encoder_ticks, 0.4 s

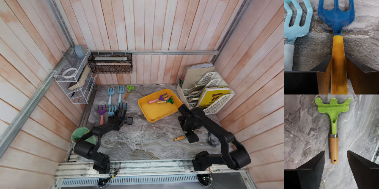R joints 19 79 56 -72 2 99, 187 -244 90, -8 -5 -100, -98 -17 9, 37. L joints -21 91 37 -3 -16 -14, 341 228 21, 59 7 -80, 0 -100 -9, 18. Camera -111 67 892, 63 -2 -77, -2 -100 0
2266,2949,2682,1229,2065,3180,37,1812,3083,2474,2011,1866,1885,18

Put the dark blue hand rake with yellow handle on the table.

2266,2949,2682,1229,2065,3180,37,1812,3071,2484,1990,1866,1885,37
